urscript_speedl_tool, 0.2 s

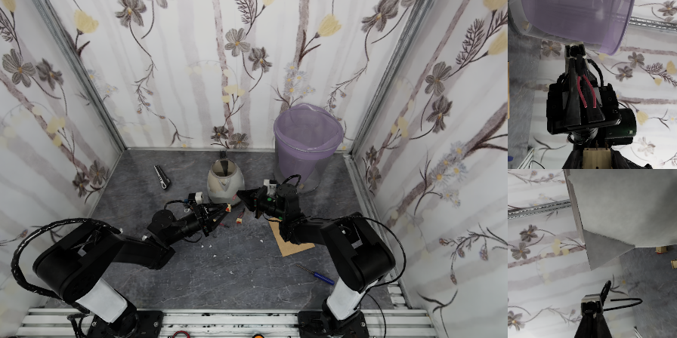R -32 681 475, -86 14 49, 2 97 -23, 5. L -80 665 404, 88 -6 47, -13 -99 10, 21. Camera 864, 2 76 65, 100 -2 0

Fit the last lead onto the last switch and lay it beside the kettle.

speedl(in_tool([0.001, 0.005, 0.002, -0.01, -0.01, 0.02]), a=5) # right
rq_move(255) # right
speedl(in_tool([0.000, 0.000, 0.000, 0.00, 0.00, 0.00]), a=5) # left
rq_move(255) # left
